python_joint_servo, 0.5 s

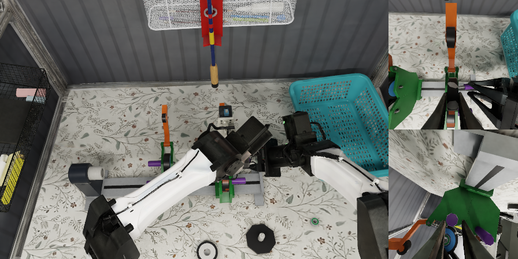R joints 12 104 66 -20 -45 105, 376 -89 118, 19 77 -60, -94 -4 -34, 29. L joints -51 123 117 -62 -26 -47, 374 -33 186, 56 2 -83, 2 -100 0, 18. Camera -16 -7 924, 53 7 -85, 2 -100 -7
right.servo_j([0.212, 1.818, 1.154, -0.347, -0.780, 1.837])
right.gripper.move(0.029)
left.servo_j([-0.884, 2.142, 2.039, -1.082, -0.462, -0.818])
left.gripper.move(0.018)

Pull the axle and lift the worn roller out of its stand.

right.servo_j([0.175, 1.807, 1.152, -0.372, -0.780, 1.809])
right.gripper.move(0.041)
left.servo_j([-0.974, 2.044, 1.971, -1.095, -0.559, -0.926])
left.gripper.move(0.013)
